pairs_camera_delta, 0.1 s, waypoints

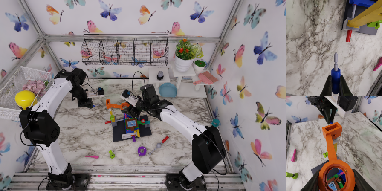R -95 64 776, -82 11 56, 31 -73 60, 50. L -311 60 841, 20 59 78, 35 70 -62, 14. Camera 881, 1 -63 -77

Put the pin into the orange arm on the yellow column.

R: rotation rx=+0.2 ry=+0.3 rz=+0.3 grip=-42 | L: position x=+21 y=+8 z=-29 rotation rx=+0.6 ry=+7.7 rz=+3.5 grip=-14
